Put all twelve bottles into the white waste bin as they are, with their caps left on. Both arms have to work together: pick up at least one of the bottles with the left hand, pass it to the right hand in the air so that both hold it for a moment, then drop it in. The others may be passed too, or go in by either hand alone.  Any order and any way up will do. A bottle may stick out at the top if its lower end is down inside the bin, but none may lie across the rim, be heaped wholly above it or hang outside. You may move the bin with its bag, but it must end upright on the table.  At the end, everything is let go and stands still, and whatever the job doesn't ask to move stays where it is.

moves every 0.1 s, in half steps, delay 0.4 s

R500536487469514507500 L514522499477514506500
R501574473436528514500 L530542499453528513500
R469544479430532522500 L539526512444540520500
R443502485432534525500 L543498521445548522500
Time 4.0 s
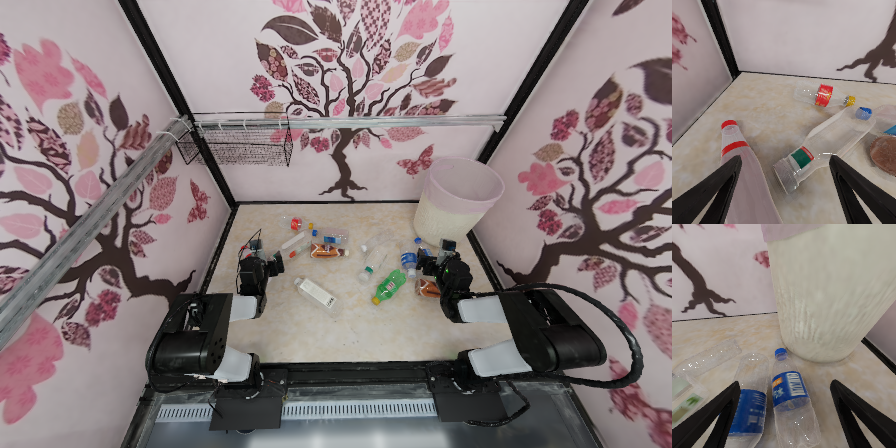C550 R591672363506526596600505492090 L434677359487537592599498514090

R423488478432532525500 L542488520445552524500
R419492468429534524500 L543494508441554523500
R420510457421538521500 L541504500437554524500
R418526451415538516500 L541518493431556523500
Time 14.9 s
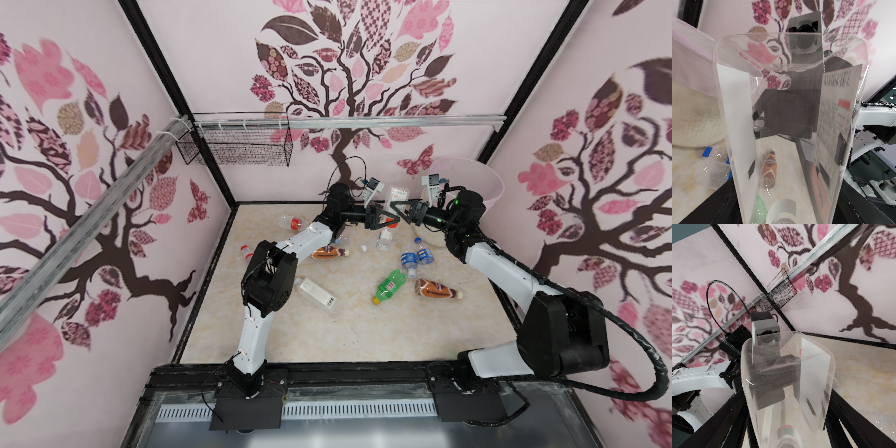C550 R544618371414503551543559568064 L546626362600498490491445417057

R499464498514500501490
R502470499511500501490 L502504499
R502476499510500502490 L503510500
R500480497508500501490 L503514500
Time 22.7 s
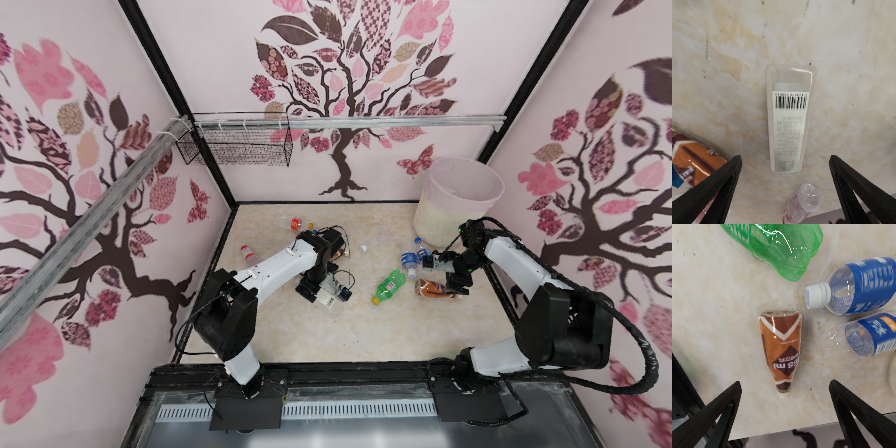C550 R591677333482598503521500598088 L485676324500600499446499416089

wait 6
R495530509506500498500 L504532505503504497500
R489560515512500498500 L508564509506506495500
R484586508509498498500 L508586506506506495500
R482592507 L510588512507506496500
R487578513504500499500 L511576514506504498500
R489566512 L511566514506504498500
R493546511502502499500 L509548511503504497500
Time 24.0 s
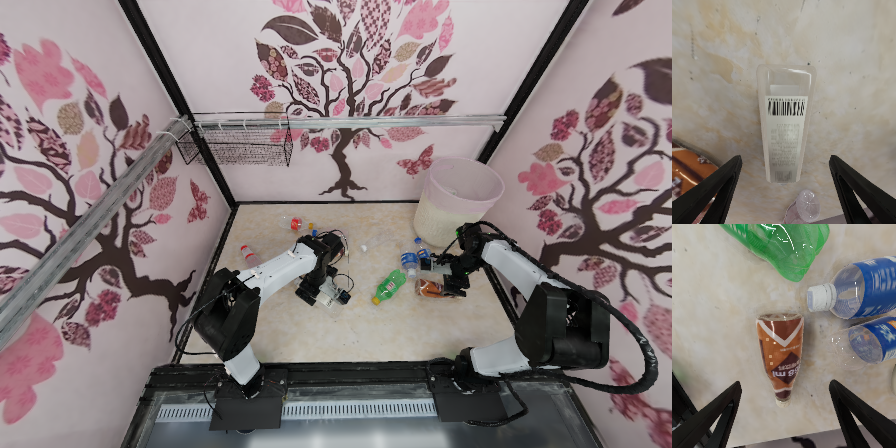C550 R589682333482598504520500598088 L485682323500600498446498416089

R494534502 L506536508
R497520503500504500460 L506520508502504499460
R500512500500504500460 L505512506502504499460
R500508500499502498468 L505506506502504499463
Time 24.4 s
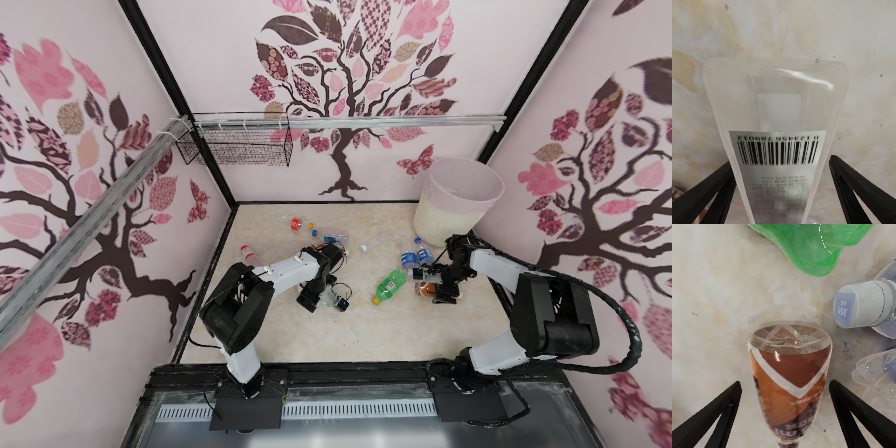C550 R587694332482598503518501598088 L484694322499600497446497416089

R500508497499502498483 L504506505502504499480
R500508497499502498483 L504506505502504499481
R500508497499502498484 L504506505502504499482
R500508497 L504506505502504499482
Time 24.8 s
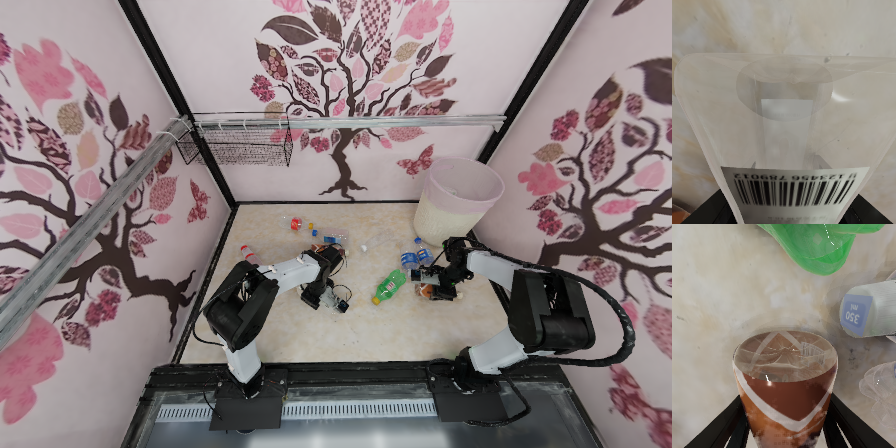C550 R586697333482598503518500598057 L484697322499600497446497416055

R500508497 L504504505
R500506497 L503504503
R500506497 L503504503
R500506497 L503504503
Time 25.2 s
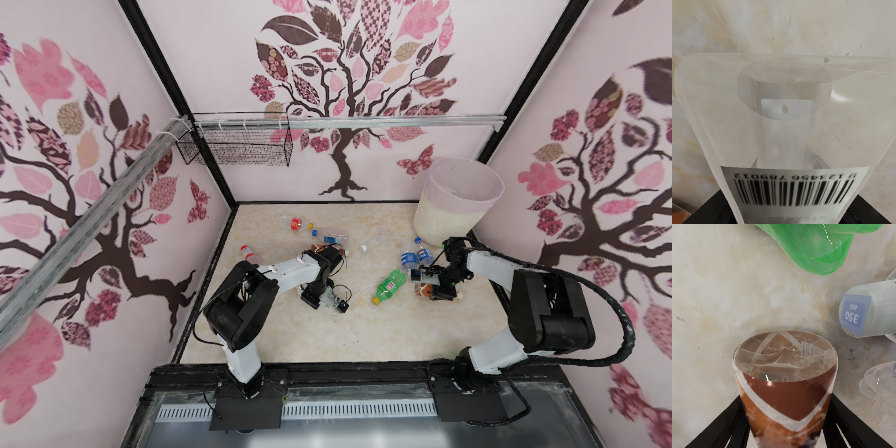C550 R586697333482598503519500598057 L484697322499600497445497416054

R500506497 L501504502
R500506497 L501504502
R500506497 L501504502
R500506497 L501504502
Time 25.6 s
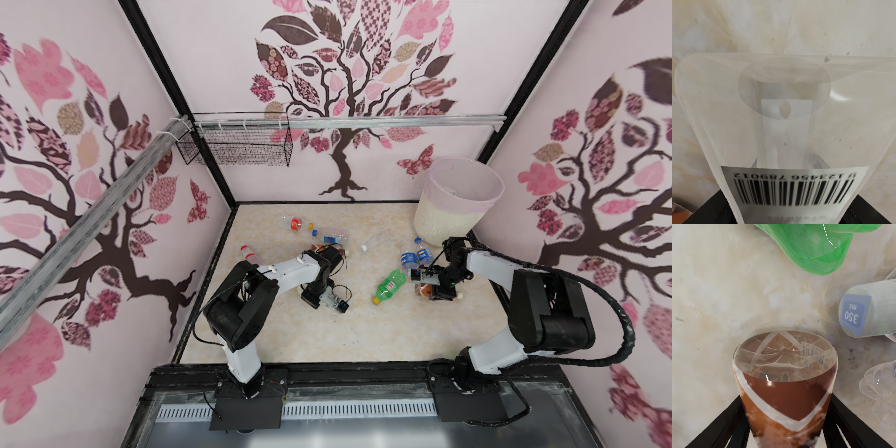C550 R586697333482598503519500598057 L484697323500600498444498417054

R498470488493504501490 L504468489492496499490
R497434477485508504490 L508430478485492497490
R502380499498520510490 L538384489484484477490
R508334525515530511490 L565348503487474456490
R514306545531540516490 L579346510489466442490
R522302549535548520490 L581356511485460435490
R528312547535550523490 L580380509479460434490
R529318548534552526490 L584392511477462431490
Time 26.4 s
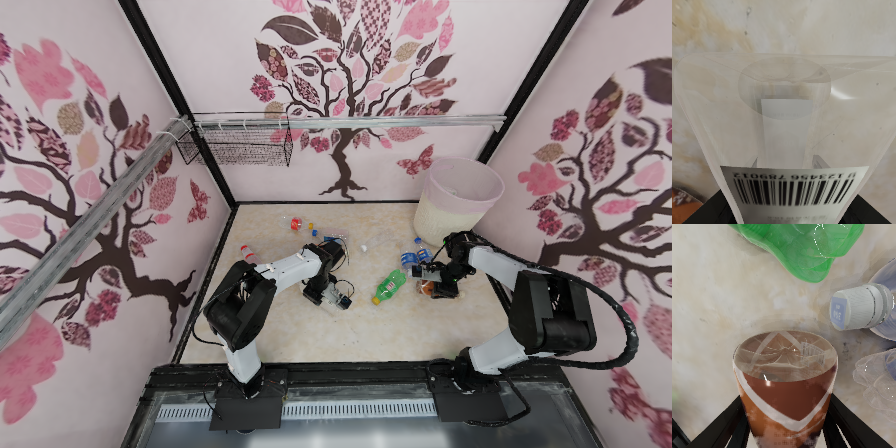C550 R586689333481598502523503597057 L489690323506600494445498416054

R529320554537550526490 L591392519477464428490
R530316558542548525490 L597384529481466423490
R532314564544546526490 L600374537482470422490
R533318569544544528490 L601366541482472419490
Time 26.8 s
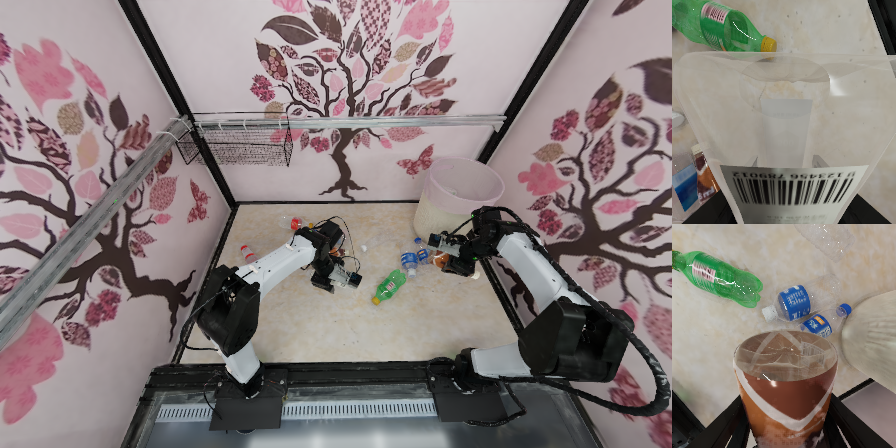C550 R592660345478594527545485588057 L501673328536593493460508409054

R537326576543542530490 L601354544480478418490
R539334582544542531490 L599344548478482417490
R541334588545540533490 L596332551475488417490
R543330594549538535490 L593324553474492418490
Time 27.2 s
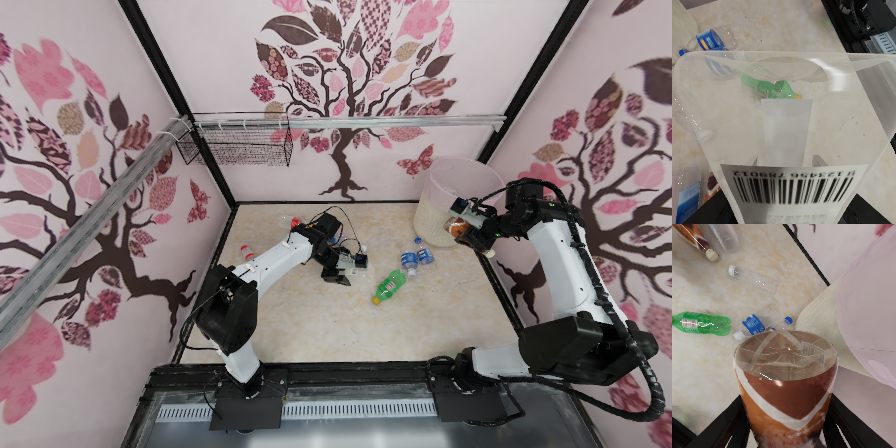C550 R598632357478582552567473570057 L513664331564576491478507403054

R552332613556538537490 L583330551476498424490
R559338625562538537490 L575334547478504430490
R568374646564536543490 L559358537483506442490
R578400664567534546490 L547380529486508452490
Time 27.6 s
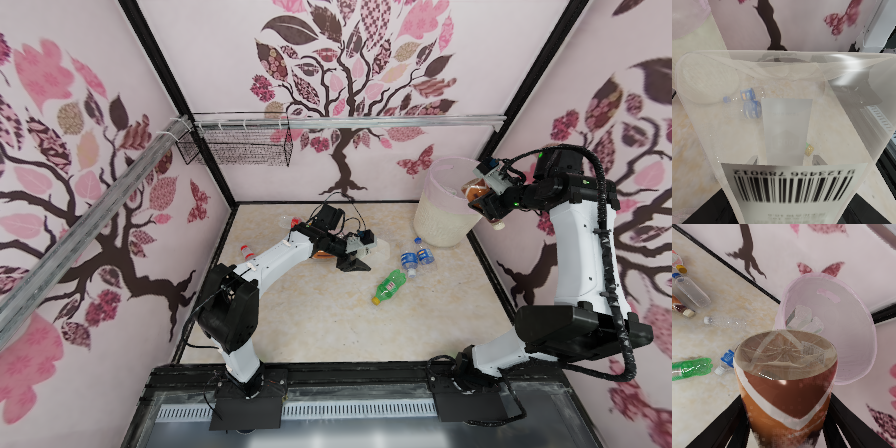C550 R605608371481567572583471548057 L527648338588547492491501400054

R579446663565530548490 L532412517492506465490
R580470657564528546490 L525434511497506477490
R569492625556522540490 L514444504500504484490
R564500603551518531490 L508448501504502489490
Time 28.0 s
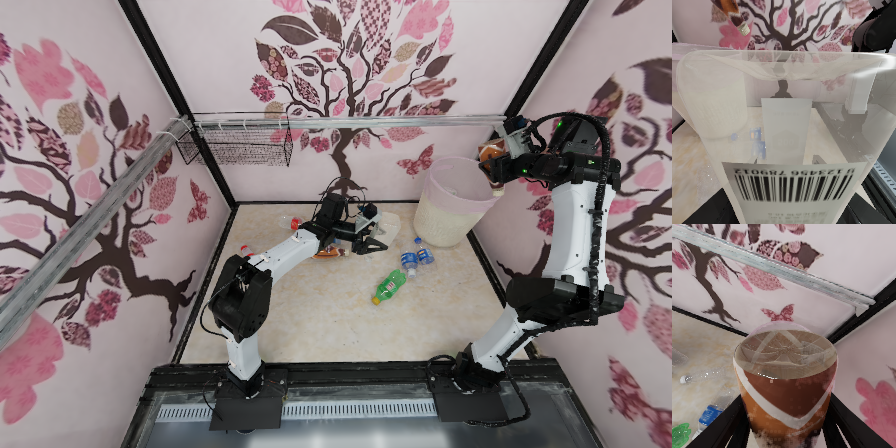C550 R614592392486545588594480526057 L538634347598518490492490401054

R552496569539514519490 L504450499507500489490
R542490548532512510490 L503454500508500491490
R530460524528508503533 L503456500506500492490
R523442509524506498533 L503460500508500494490
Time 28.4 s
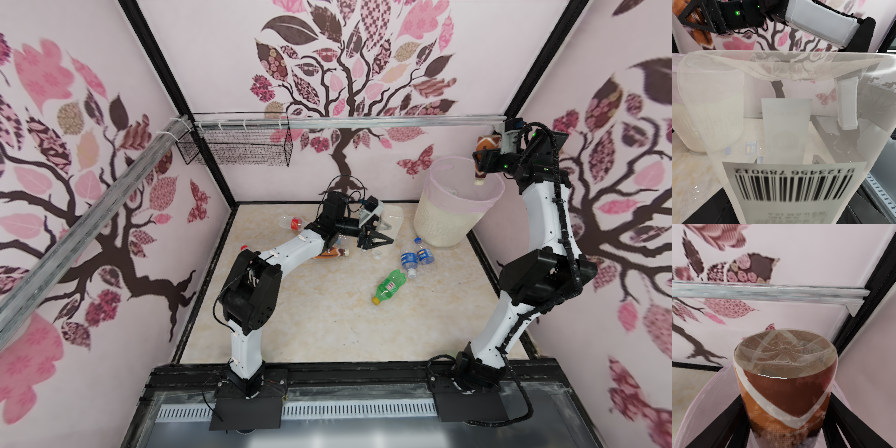C550 R624603416489529595599501511057 L541631349599509487489484402054

R505450493522500498525 L503464500506500495490
R489466483518496500500 L502474499505500496490
R459474459517486502500 L500484497
R431450435520480502500 L497490497
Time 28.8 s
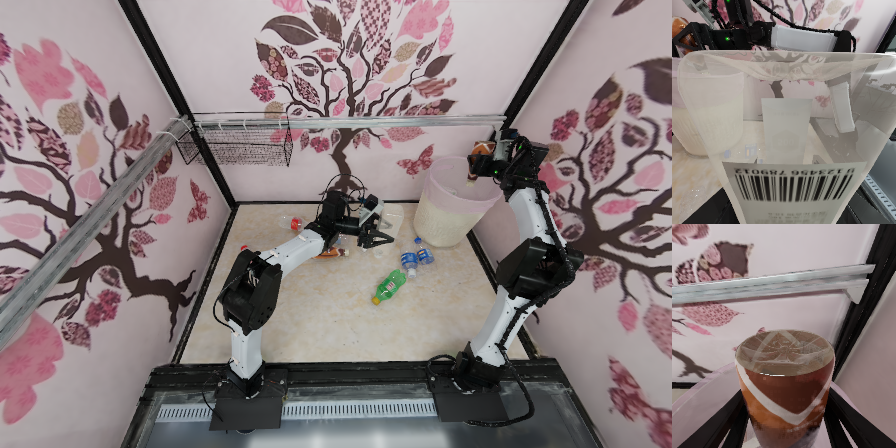C550 R628611423491522597599510507075 L541629349599507487488485402054

R398400405533472502500 L497492497
R374364388544466503500 L499492498
R359358375548458505500 L499492498
R362370373550454508500 L499492498
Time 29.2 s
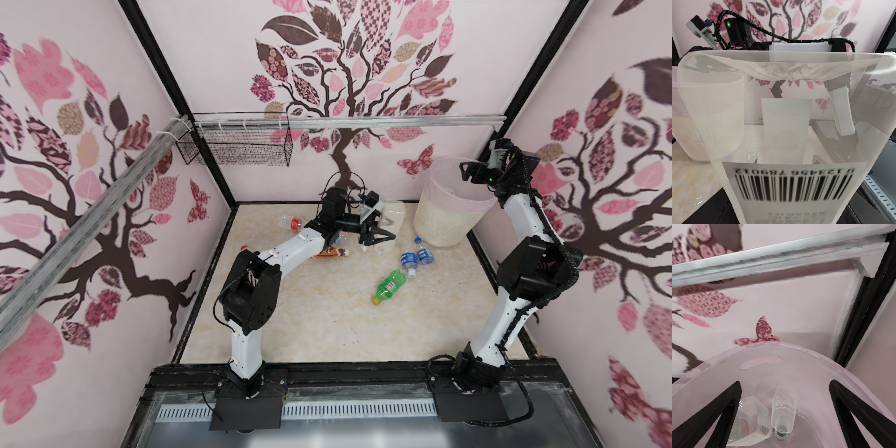C550 R626622422487527596598515509088 L542626349599506487488487402054

R372394367547452510500 L499492498
R377412360544450513500 L499494498
R381420352543446514500 L499494498
R384420344543442514500 L499494498
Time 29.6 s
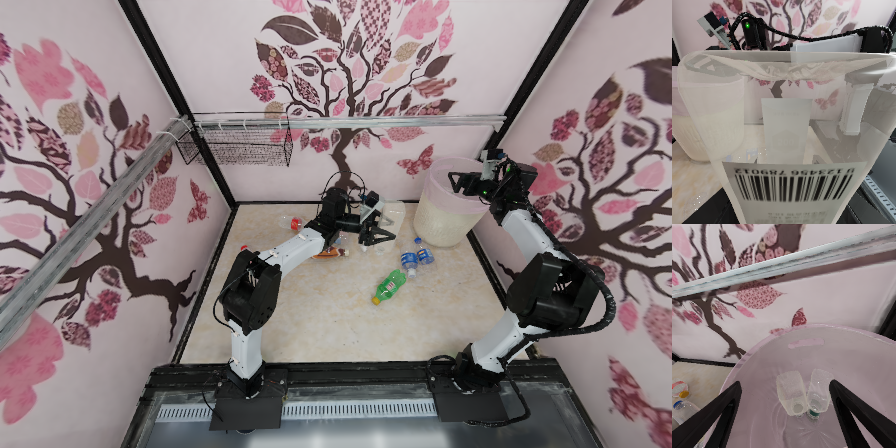C550 R607617405469519593594520527088 L542626349599506487488487402054

R391436339537440514500 L499494498
R395448338533440509500
R401458351531444503500
R404464361530450499500
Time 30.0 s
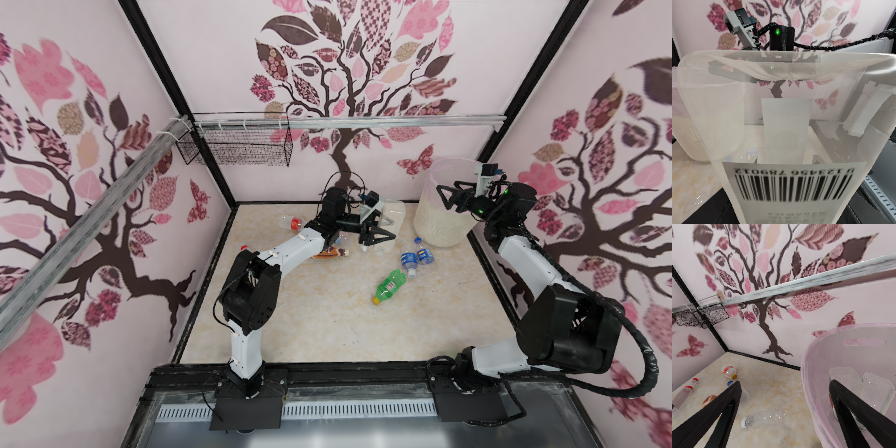C550 R588613385446504584582524551088 L542626349599506487488487402054

R396468399526460494500 L500504500
R389472428522470492500
R394470463518482490500
R410476486514492489500
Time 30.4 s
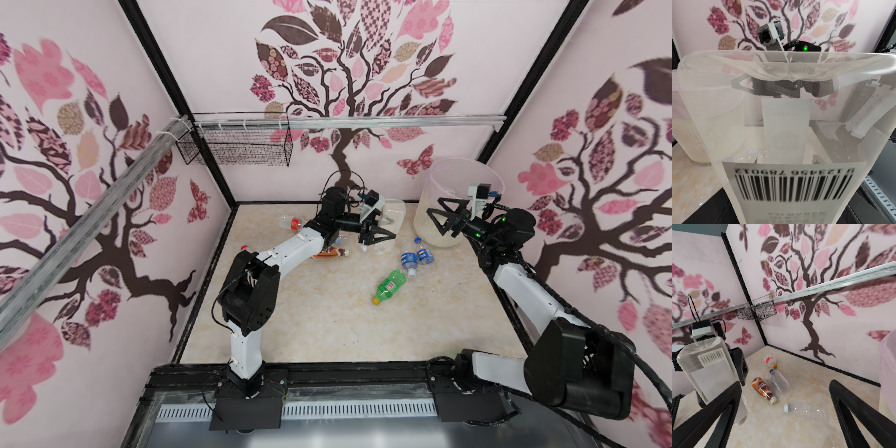C550 R571613363424494565562526574088 L542625349599505487488488402054

R434476511511506485500
R448468525513512484500
R458470527511512485500
R461474522510508487500
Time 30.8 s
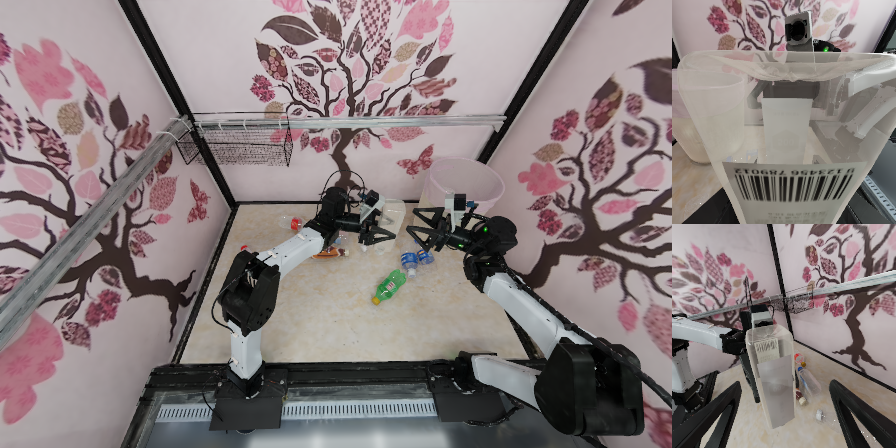C550 R551614351411494545543521588088 L542625349599505487488487402054

R479476515509508492460
R495472512512508495460
R505470509514508499463
R503470503513504500474 L501504504
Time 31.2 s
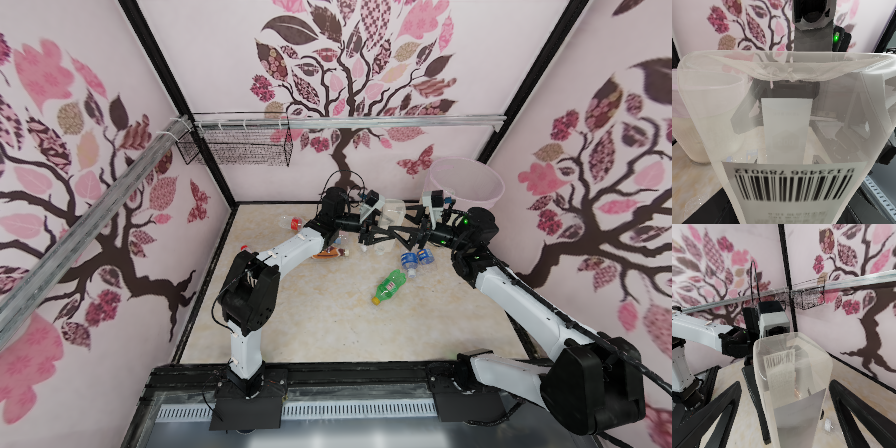C550 R539613351410499543542518589088 L542625349599505487488487402054

R503470503513504500475 L501504504
R503468503513504500475 L501504504
R503470503513504500490 L501504504
R504472502513504500490 L501504504
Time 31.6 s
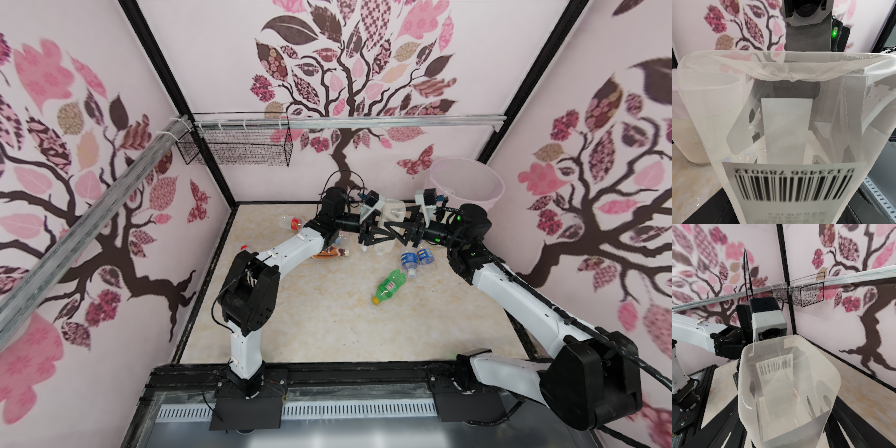C550 R537614353410502544544518588060 L541625348599505486486487402054

R504474502511504501490 L501508504
R504476502510504502490 L501508504
R504478502508504501490 L501510502
R504478502508504501490 L501510502
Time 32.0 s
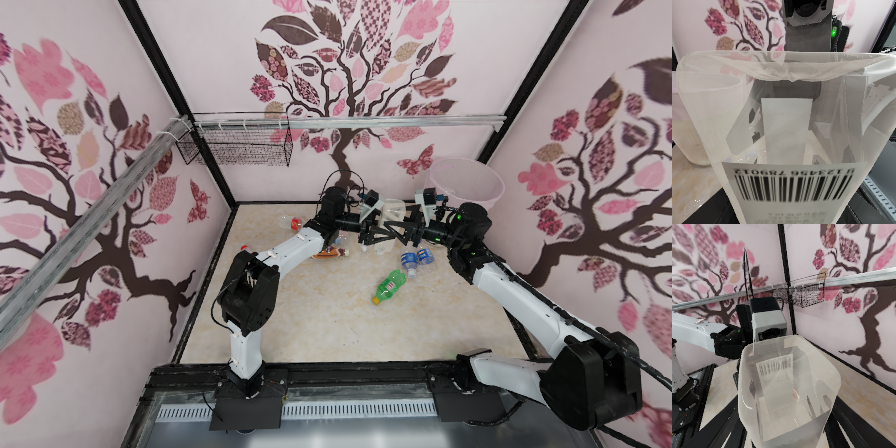C550 R537613353410502544544516588060 L541624348599505486487488402054

R504478502508504501490 L501510502
R504480502507504502490 L501512502
R504482502507504502490 L501512502
R504482502507504502490 L501512502
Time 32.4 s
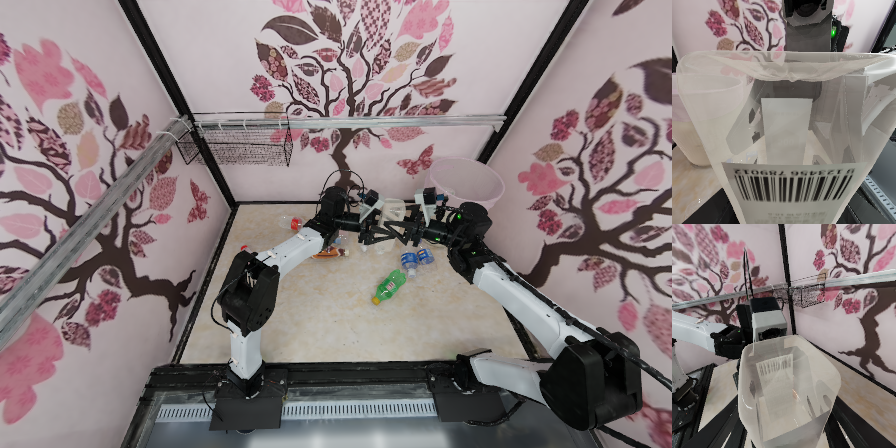C550 R537613353410502544544516589060 L541624348599504486487489401054

R504484502507504502490 L501512502
R504484502507504502490 L503512503
R504484502507504502490 L503512503
R504486502505504503490 L503512503
R503488503 L501514504497498503537
R503490503 L501514504497498503537
R516494497497502500490 L483524498494502505527
R524532491478496495490 L462522492495508504500
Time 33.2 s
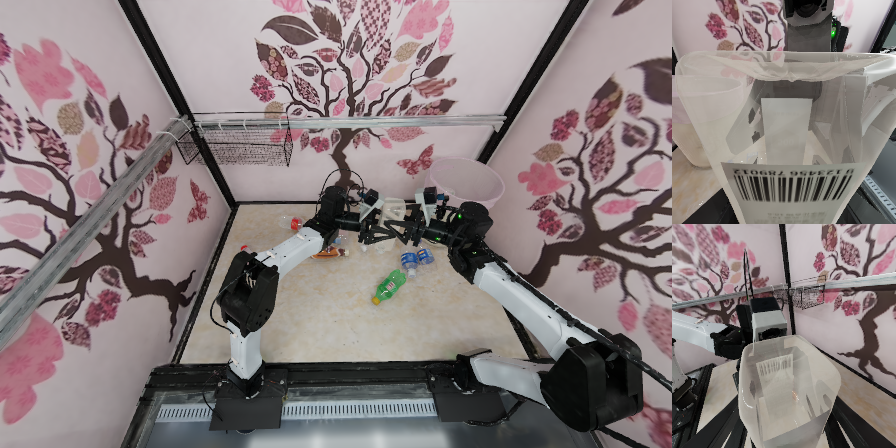C550 R537612352410502544544514589060 L541623348599504486486490401054

R555528514468508493490 L423532501488496510500
R581506532465520492490 L391532509480482514500
R598474549468530493490 L368514513477466516500
R602462558468536493490 L365490512479458515500
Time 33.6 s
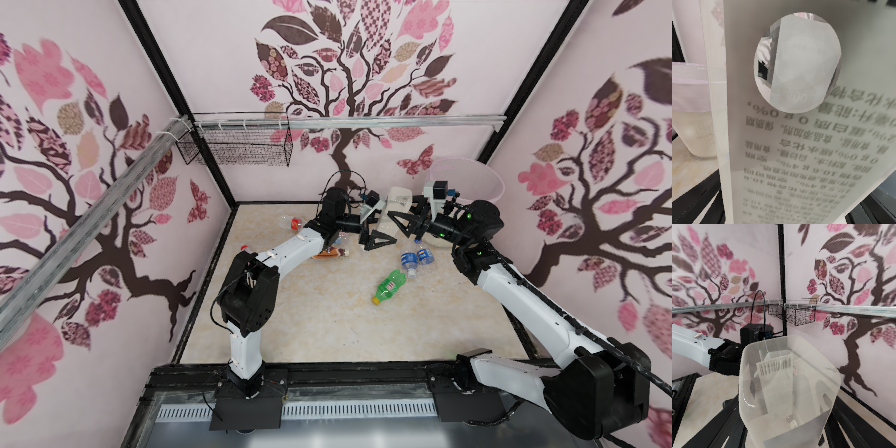C550 R539601353414492550550504586060 L541627349599508489491483402089

R601470570464538494490 L380486505481454515500
R600488586458538496490 L393496502478452518500
R600512606452540498490 L400512502472450520500
R602526618449540498490 L404518503471448521500
